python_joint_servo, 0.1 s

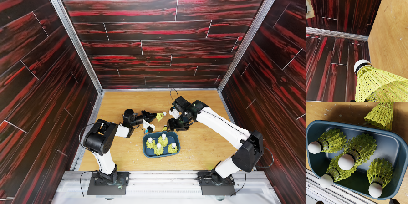R joints 38 90 82 -68 -18 27, 227 -61 194, -1 38 -93, 23 -90 -37, 63. L joints -20 103 37 60 49 85, 347 44 170, 35 -93 -7, -19 0 -98, 4. Camera -118 45 884, 63 2 -77, 0 -100 -2
right.servo_j([0.657, 1.577, 1.435, -1.181, -0.309, 0.471])
right.gripper.move(0.063)
left.servo_j([-0.350, 1.796, 0.643, 1.044, 0.856, 1.488])
left.gripper.move(0.004)

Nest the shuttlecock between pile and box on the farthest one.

right.servo_j([0.460, 1.664, 1.576, -1.319, -0.527, 0.735])
right.gripper.move(0.064)
left.servo_j([-0.375, 1.860, 0.637, 1.286, 0.823, 1.485])
left.gripper.move(0.000)
